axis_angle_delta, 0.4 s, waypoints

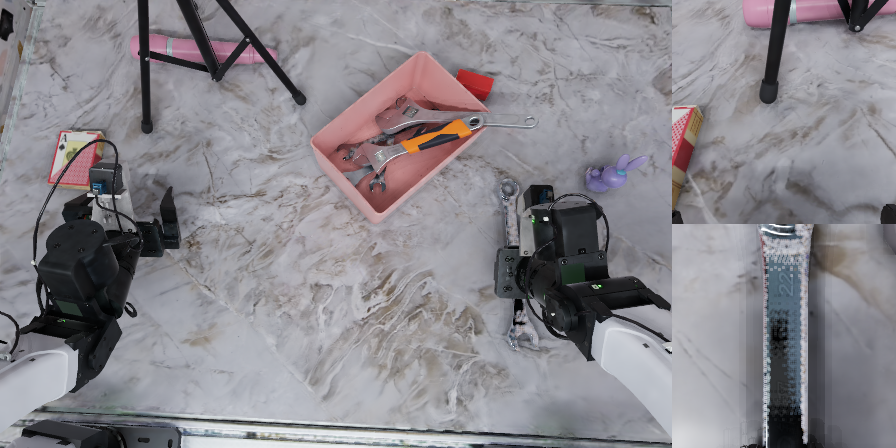R 289 -260 14, 38 1 -93, 2 -100 0, 20. L 350 292 69, 88 9 -46, 4 -99 -13, 93. Camera 138 -12 732, 26 2 -96, 5 -100 -1

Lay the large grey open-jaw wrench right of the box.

right position: 0.9 -0.2 0.6; rotation: -0.01 -0.96 -0.27 3.6; gripper: 0.0
left position: 0.0 0.0 0.0
